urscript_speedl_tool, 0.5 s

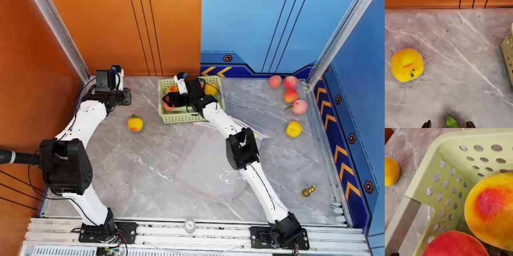R -106 872 680, -71 53 46, 71 51 49, 75. L -289 760 613, 3 72 69, 100 0 -4, 27. Camera 933, -1 86 51, 100 1 0

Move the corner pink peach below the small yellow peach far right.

speedl(in_tool([-0.012, 0.002, 0.017, 0.00, 0.00, 0.00]), a=5) # right
rq_move(50) # right
speedl(in_tool([0.000, 0.000, 0.000, 0.00, 0.00, 0.00]), a=5) # left
rq_move(183) # left
